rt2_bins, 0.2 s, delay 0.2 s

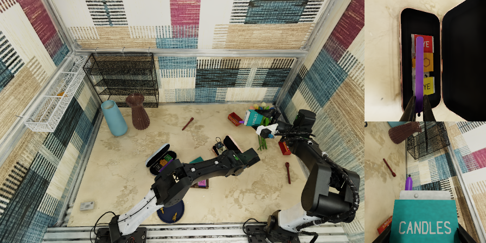R 413 -274 250, 62 77 -13, 35 -13 93, 70. L 296 -174 50, 52 -12 -84, 37 -86 35, 9. Camera -108 54 875, 63 0 -77, -1 -100 -1

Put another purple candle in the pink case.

0 128 128 128 128 128 128 80 128 128 129 128 128 128 246
